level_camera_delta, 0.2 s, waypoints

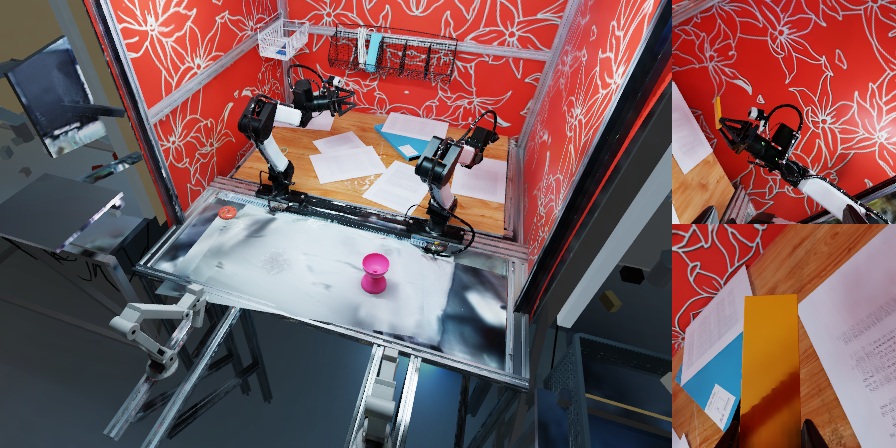R 501 874 1330, 17 46 87, 55 69 -47, 30. L 61 709 1422, 99 -14 -3, -14 -89 -44, 65. Camera 1031, 0 69 72, 100 0 0

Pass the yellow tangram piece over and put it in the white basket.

R440437552528475503470 L502507501501501500499
